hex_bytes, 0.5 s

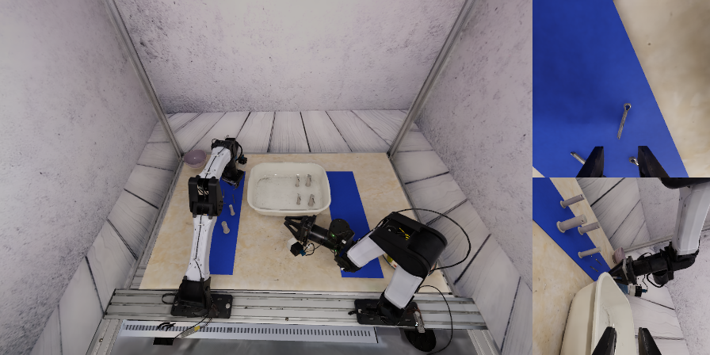R 53 715 408, -87 2 49, 13 -95 27, 15. L -184 823 674, 1 100 5, 88 2 -47, 25. Camera 862, -3 76 65, 100 4 0

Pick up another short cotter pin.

8697D18148138B972CD36800800800800800800BA7
